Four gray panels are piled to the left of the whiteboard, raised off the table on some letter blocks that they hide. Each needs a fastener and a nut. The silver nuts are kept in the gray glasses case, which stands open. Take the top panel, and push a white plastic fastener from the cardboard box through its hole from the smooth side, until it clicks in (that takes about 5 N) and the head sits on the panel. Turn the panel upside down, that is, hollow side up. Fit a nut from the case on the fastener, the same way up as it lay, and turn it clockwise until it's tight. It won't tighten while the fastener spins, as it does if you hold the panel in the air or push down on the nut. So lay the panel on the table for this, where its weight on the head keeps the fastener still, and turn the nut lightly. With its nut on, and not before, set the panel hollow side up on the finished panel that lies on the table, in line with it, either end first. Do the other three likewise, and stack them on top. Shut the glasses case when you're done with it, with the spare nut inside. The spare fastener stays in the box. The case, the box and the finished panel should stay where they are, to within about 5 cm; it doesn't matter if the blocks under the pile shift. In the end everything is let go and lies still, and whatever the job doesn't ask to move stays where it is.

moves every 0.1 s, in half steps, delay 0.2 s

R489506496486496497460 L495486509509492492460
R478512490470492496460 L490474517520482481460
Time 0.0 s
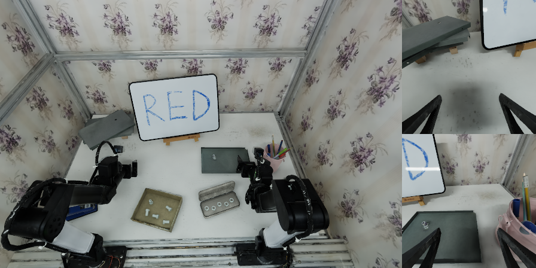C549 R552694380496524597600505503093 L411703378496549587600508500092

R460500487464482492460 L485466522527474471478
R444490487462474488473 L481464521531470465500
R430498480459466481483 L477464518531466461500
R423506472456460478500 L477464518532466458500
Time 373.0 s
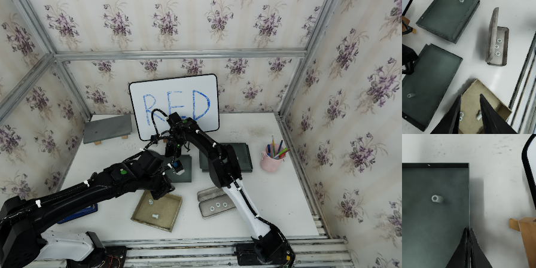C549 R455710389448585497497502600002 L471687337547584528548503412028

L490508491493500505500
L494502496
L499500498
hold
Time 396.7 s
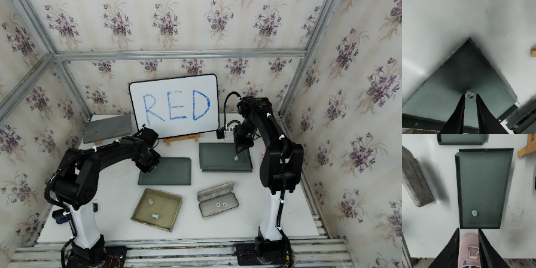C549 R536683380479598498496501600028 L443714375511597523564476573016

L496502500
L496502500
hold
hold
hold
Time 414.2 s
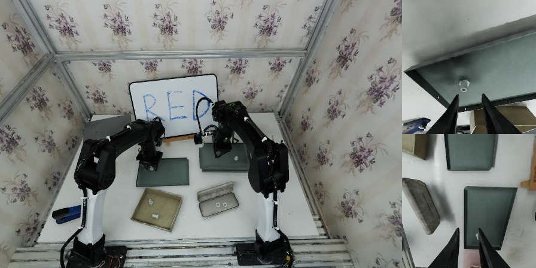C549 R513685374480598496493502600028 L441711370496599487598502482034

R434516493 L500456546530430504500
R432512494504506500500 L493454560537448499516
R432512494504506500500 L488452573545464494516
R421516493504506500500 L484450585553472491509
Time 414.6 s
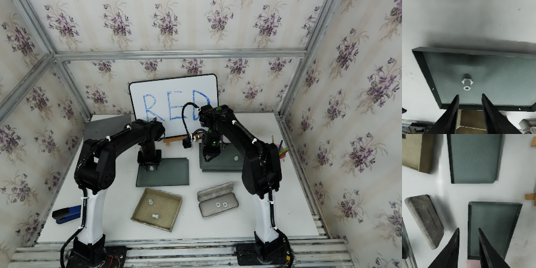C549 R502687371481598495493504600028 L442711370496599487598506516038

R433510496504504500500 L484444585553478491500
R429510496505506502500 L482434595557478491500
R427508497508508503500 L479430594559478490500
R416510492508508503500 L473430594561476489500
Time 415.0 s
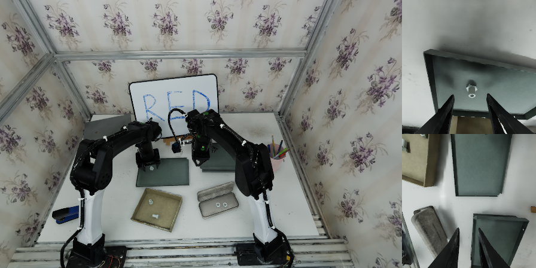C549 R492690367482598493493505600028 L439713373500600492596502529050

R433508496508506503500 L477430588555480492500
R430508493508506503500 L476428591557478491500
R428510494508506503500 L473428590559476490500
R415512491509508505500 L463428587561474489500
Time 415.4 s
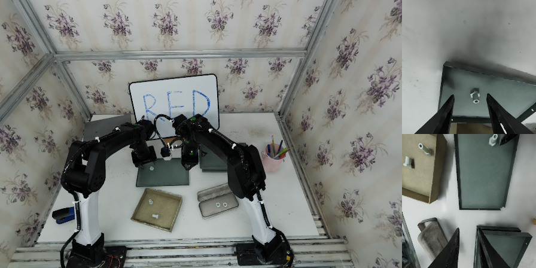C549 R482692363482598494494505600028 L436712377504600503593495537050

R430510493508506503500 L469426585556478493500
R429512491509506505500 L471422591558476493500
R424512496509506507500 L470422591560476492500
R413516494510506509500 L459424587561472491500
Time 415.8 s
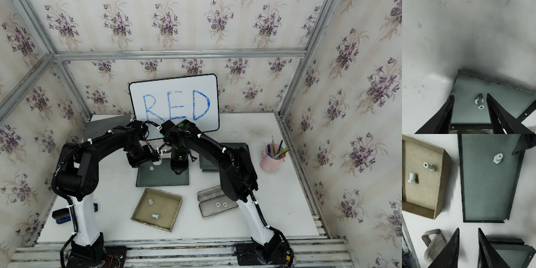C549 R471695359482598495495504600028 L432712379508599512589487544050

R429512498510506509500 L460424585557476495500
R441530488507506506500 L447424590560470498500
R453546487503506503500 L434426596565464498500
R463552490503506501500 L431426593564464501500
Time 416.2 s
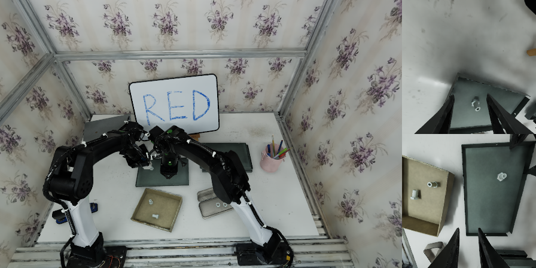C549 R461698356481598497496502600028 L431712381515596521584476549050

R477546497 L418424598567458499500
R484528503 L413422602572454500500
R486510508506502504500 L422420597566460502500
R489504509506502504500 L415416597569456503500
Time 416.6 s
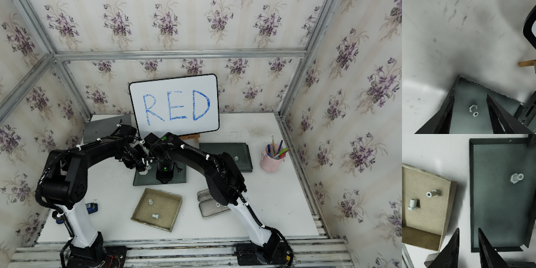C549 R458704353482598496497503600028 L427712384519592534576464554050

R492504508 L411418597571452502500
R492502508 L415420591563458506500
R493502505 L403420598566452507500
R494500502 L407422597559456512500
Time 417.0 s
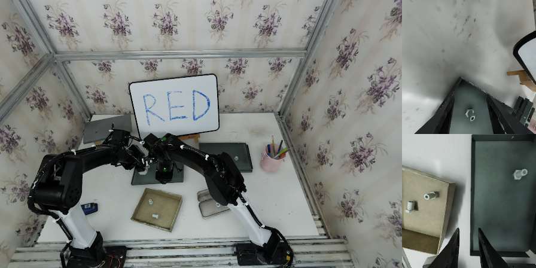C549 R457704354481598498498502600028 L425711386522585548566451557050

L402424592563452510500
L408426590558456514500
R500500500 L500500500500500500500
L500500500500500500500
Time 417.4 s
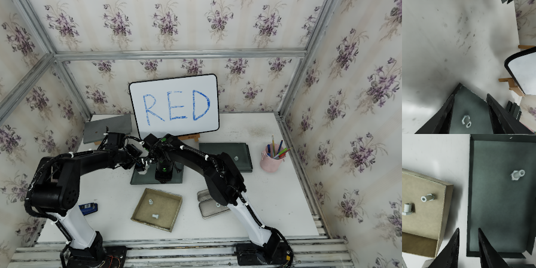C549 R456705354480598499498501600028 L422710389523579557558442557050

L497498499
L491496504
L491496504
L491496504500496504500
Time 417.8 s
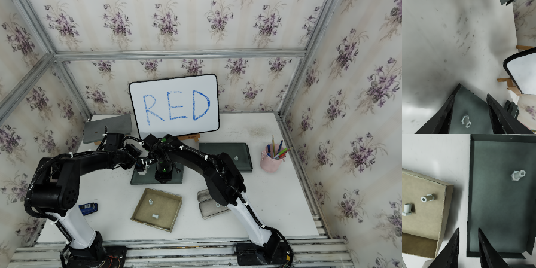C549 R456705354480598499498501600028 L422710389524578558557441556050

L491496504500496504500
L491496504500496504500
L491496504502496506500
L489496505502496506500
L492484497498496505500
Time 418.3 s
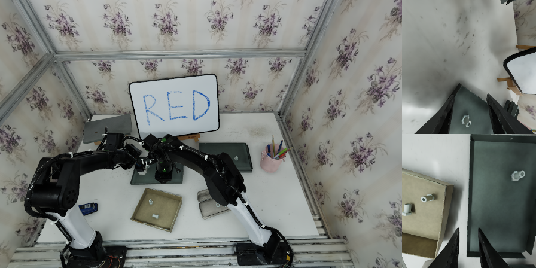C549 R456705354480598499498501600028 L422710389524578557557441556050

L493472490493496505500
L493458483492496506500
L493446483493496505500
L481410511511494504500
L471376543529492503500
